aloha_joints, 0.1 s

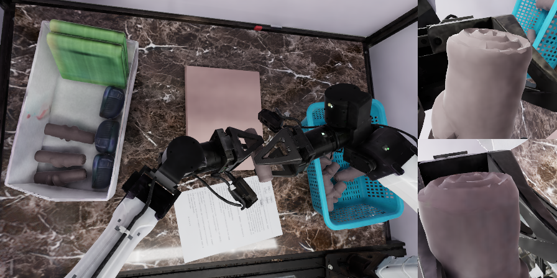R joints 37 115 97 -32 -71 66, 301 -8 240, -35 90 -25, -30 -36 -88, 65. L joints -38 105 63 36 38 79, 343 -1 222, 23 -97 -10, -30 3 -95, 42. Camera 289 202 702, 13 -22 -97, -2 -98 22
[-0.671, 1.837, 1.095, 0.634, 0.669, 1.373, 0.43, 0.641, 2.010, 1.696, -0.555, -1.232, 1.143, 0.68]

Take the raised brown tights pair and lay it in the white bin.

[-0.665, 1.837, 1.089, 0.653, 0.654, 1.324, 0.00, 0.641, 2.007, 1.697, -0.519, -1.232, 1.113, 0.69]
